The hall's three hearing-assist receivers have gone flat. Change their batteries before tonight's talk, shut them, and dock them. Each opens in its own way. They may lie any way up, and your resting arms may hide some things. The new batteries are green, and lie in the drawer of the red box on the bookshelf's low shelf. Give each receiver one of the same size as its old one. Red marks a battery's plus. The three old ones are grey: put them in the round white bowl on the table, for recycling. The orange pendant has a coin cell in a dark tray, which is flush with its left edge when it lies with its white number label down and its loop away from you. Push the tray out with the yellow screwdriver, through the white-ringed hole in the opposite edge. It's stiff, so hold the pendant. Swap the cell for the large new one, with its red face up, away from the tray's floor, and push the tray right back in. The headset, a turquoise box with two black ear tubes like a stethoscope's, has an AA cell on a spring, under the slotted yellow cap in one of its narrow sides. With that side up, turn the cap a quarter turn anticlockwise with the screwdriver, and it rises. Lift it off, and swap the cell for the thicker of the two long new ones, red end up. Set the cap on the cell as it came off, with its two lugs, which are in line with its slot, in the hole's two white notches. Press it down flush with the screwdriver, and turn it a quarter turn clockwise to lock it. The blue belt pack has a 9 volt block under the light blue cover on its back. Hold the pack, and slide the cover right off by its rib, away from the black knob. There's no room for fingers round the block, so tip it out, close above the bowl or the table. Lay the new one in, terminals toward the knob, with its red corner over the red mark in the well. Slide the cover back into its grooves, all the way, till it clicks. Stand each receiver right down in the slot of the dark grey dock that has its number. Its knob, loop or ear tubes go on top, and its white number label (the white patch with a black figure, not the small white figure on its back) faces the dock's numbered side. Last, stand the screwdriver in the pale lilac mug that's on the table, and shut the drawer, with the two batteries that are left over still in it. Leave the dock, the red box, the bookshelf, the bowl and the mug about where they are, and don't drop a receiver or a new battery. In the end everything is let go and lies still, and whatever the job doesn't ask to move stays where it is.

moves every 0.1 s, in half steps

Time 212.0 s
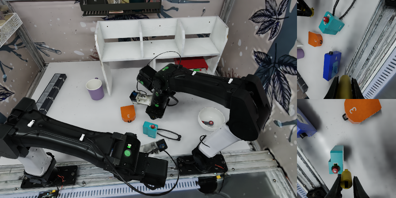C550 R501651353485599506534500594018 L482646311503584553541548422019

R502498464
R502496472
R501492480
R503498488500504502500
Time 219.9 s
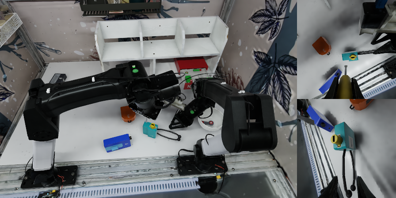C550 R520657346435574484536549580031 L495628346508592539588512454019

R499498482491496522500 L513502521491484489490
R499496482493498520500 L515500517491486489490
R501498482491500518500 L515500519492486492490
R501498482491502516500 L513502521492486492490
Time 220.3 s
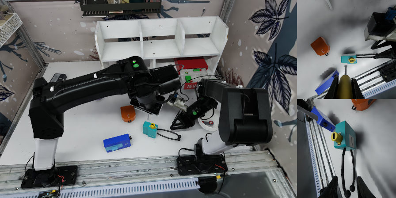C550 R521658345431570483532551580031 L496628348509592537591507459019

R499496482489502515500 L511504521492488492490
R501496482489502515500 L511504519492488492490
R499496482487502515500 L513502519492488492490
R497494482489502513500 L513502513494492494490
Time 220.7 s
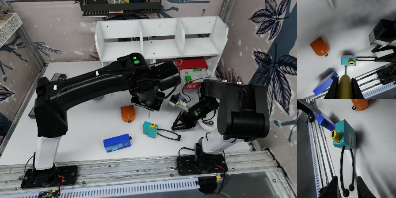C550 R522659345428567482531554579031 L496628351509593536593505464019

R495492482491502510500 L510504507494494496490
R493490482491502510500 L506504504494496496490
R493490482492502508500 L508504504496498496490
R493490482490504507500 L508504504
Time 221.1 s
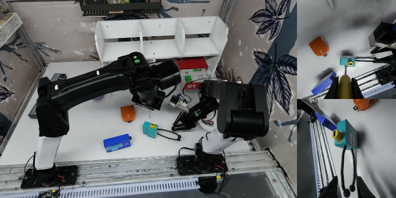C550 R522659344427565481529555578031 L497628351510593535594503465019

R495492486492504506500 L506504504
R496494492494502504500 L504504504
R498496496 L504504504
L506502502
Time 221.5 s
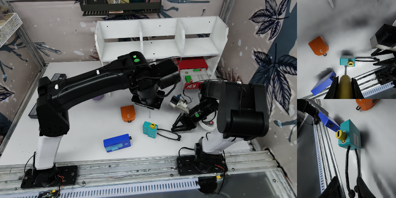C550 R521658343425563480528558576031 L497628352510594534594502466019

L506502500
L506500500
L504496500
L502496500
L502496500
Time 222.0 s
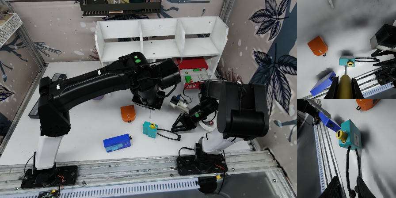C550 R521658343425563479528559576031 L497629352510594534594502466019

L502496500
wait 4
R492508500502498500500 L502504494
R482514495502498502500 L507508490
R476522495 L507514488500502500490
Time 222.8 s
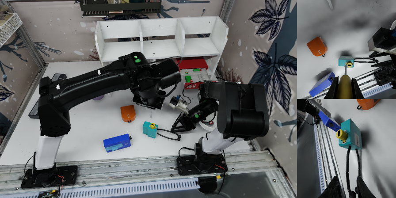C550 R520660342425563479527559576031 L498628352511593534594501467019

R474522497 L505520488
R480516505 L503520488
R482512507 L501516488
R482512507 L501512490
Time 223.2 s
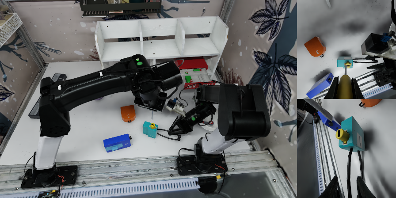C550 R518662341425562478527559576031 L499630351512593534594500466019

R482512505 L501516488
R484510505 L499516488
R488508507 L501518488500504504490
R492504508 L501520486
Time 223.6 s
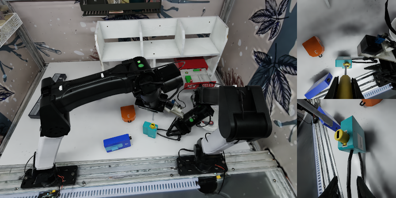C550 R516663340425563478527559576031 L500631351512593534594500466019

R494502508 L499518488
R494502506502500502469 L497514490
R494500504502500502469 L496510492
R494500504502500502488 L494508494
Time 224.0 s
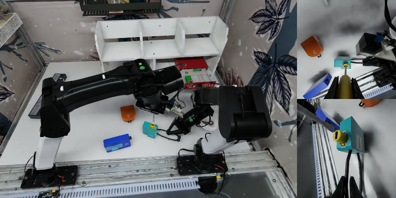C550 R516664341425563479527559576006 L500633350512593534594500465019

R496500504500500502495 L494508494
R496500504500500502495 L492508494
R498500502500500502495 L494504494
L496498496
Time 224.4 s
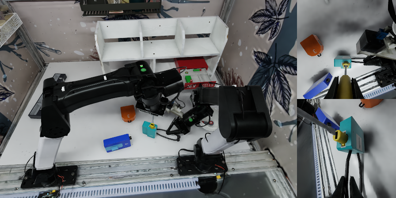C550 R516664341425563479527558576006 L500634349510594533594502465019

L498494498
L496494500
L496494502
L498492502
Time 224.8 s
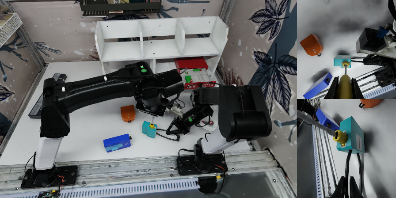C550 R515664341425562479527559576006 L500635349510594533593502465019

L498490502
L498490502
L498490502
L498492502
L500496502
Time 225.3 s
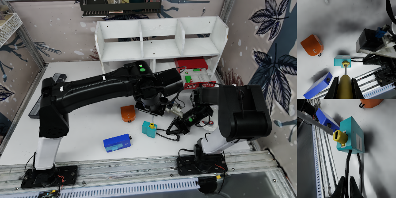C550 R515664341425562479527559576006 L500634349511594533594502465019

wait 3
L500502500
L500504500
L500506498
L500508498498500502490
L500510498
L500512498
L502514498498500504490
L502518498
L502520498
L502522498498500506490
L502528498498500506490
L502534498498500506490
L502536498498500506490
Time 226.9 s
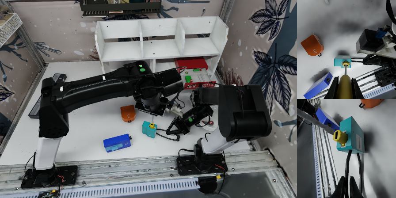C550 R515664341425562479527559576007 L500634349510594534594502465019

L502540498498500506490
L504538498
L506534498
L506534500
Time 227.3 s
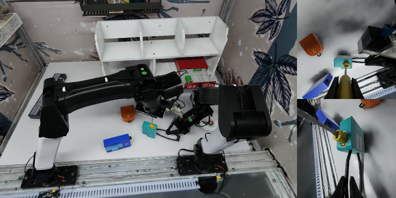C550 R515664341425562479527559576007 L499637349509594533594503465019

L504534500
L504534498
L502534498
L502534498
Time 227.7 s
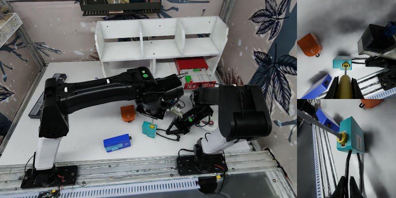C550 R515664341425562479527559576007 L500640349509594533593503465019

L502532498
L502524500
L502518500
L502516500
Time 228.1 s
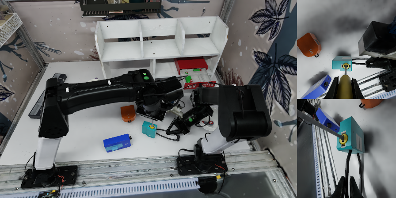C550 R515664341425562479527559576007 L500641349509594533593504464019

L502516500
L500516500
L502514500
L502508500
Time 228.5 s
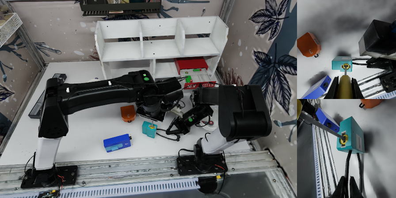C550 R515664341425562479527559576007 L500642349509594533593504464019

L502508500
L502508500
L502508500
L500508500
L500508500
L496504500500500498490
L492500500498498494490
